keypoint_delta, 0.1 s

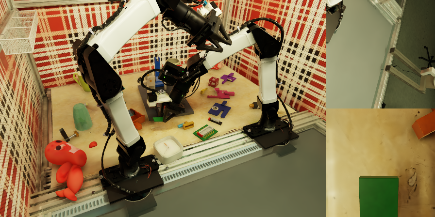R 4 561 733, -46 88 -14, -35 -3 94, 23. L 173 221 632, 84 55 -4, 46 -73 -50, 34. Camera 640, 0 58 82, 100 0 0

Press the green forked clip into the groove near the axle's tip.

R534470525451469507465468462 L475516516495511511492506496
